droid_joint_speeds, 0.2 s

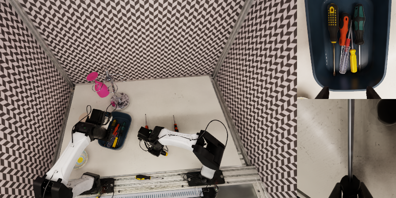R joints 58 101 66 -55 1 -1, 166 -50 46, 0 -2 -100, 85 -53 1, 19. L joints -17 70 59 -61 1 3, 244 229 145, 26 -10 -96, -33 -94 1, 49. Camera -93 -8 993, 55 -1 -84, -7 -100 -3

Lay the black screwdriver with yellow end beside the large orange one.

[-0.28, 0.19, 0.35, -0.16, -0.02, 0.40, 1.00, 0.00, 0.00, 0.00, 0.00, 0.00, 0.00, 0.45]
